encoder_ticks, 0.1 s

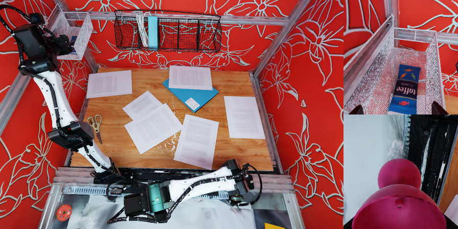R joints 106 114 112 -84 4 10, -94 73 175, 5 9 -100, 99 9 6, 82. L joints 27 107 131 -44 12 5, 476 512 453, 91 25 -32, 26 -97 0, 74. Camera -121 23 939, 47 0 -88, 3 -100 2
3254,3340,3318,1097,2092,2158,82,2358,3262,3537,1546,2179,2101,74

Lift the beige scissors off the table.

3215,3265,3261,1114,2146,2172,71,2346,3159,3443,1587,2165,2086,74
